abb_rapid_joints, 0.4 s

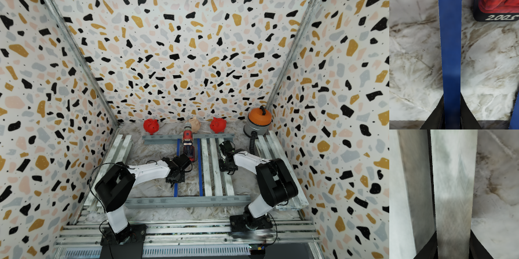R joints 14 89 46 -32 4 17, 291 -242 34, 26 -1 -96, -6 -100 -1, 36. L joints -50 105 64 -39 -11 -46, 250 54 29, 25 -1 -97, -6 -100 0, 16. Camera -144 -22 891, 67 -5 -74, -9 -100 -1
T_ROB_R: MoveAbsJ [14.5,89.4,46.1,-32.3,4.3,17.4], vmax, fine, tool0;
T_ROB_R: g_MoveTo 35.5;
T_ROB_L: MoveAbsJ [-50.2,105.5,63.9,-38.8,-10.8,-45.8], vmax, fine, tool0;
T_ROB_L: g_MoveTo 16.0;

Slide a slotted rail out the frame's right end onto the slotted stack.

T_ROB_R: MoveAbsJ [14.0,87.9,48.4,-33.3,11.6,17.5], vmax, fine, tool0;
T_ROB_R: g_MoveTo 0.0;
T_ROB_L: MoveAbsJ [-49.7,106.9,62.7,-42.7,-11.8,-45.7], vmax, fine, tool0;
T_ROB_L: g_MoveTo 0.0;
